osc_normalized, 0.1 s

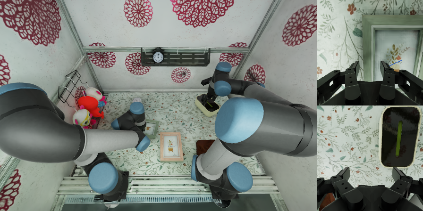R 475 -296 180, 0 0 -100, 46 -89 0, 85. L 315 170 38, 1 -1 -100, 98 -20 1, 43. Camera -129 59 876, 64 -1 -77, -1 -100 0

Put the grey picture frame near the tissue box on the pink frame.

[0.000, 0.000, 0.000, 0.000, 0.000, 0.000, -1.00, 0.000, 0.000, 0.000, 0.000, 0.000, 0.000, 0.00]
